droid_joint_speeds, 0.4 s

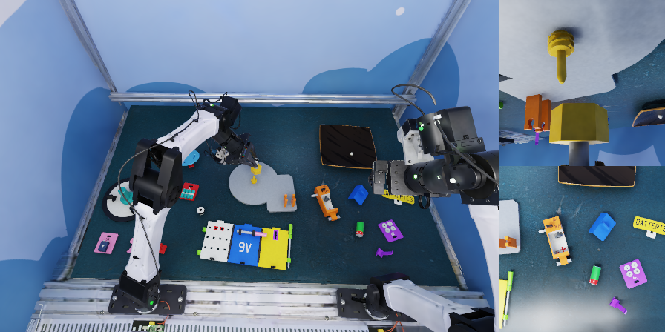R joints 14 63 93 -91 6 11, 201 -279 332, 49 0 -87, -1 -100 -1, 93. L joints -23 129 111 -61 38 -100, 394 25 112, -12 -62 -77, 96 -26 6, 12. Camera -123 27 847, 57 2 -82, 2 -100 0

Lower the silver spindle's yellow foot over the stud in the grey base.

[0.00, 0.00, 0.00, 0.00, 0.00, 0.00, 0.01, 0.00, -0.01, -0.01, 0.02, 0.00, -0.01, 1.00]
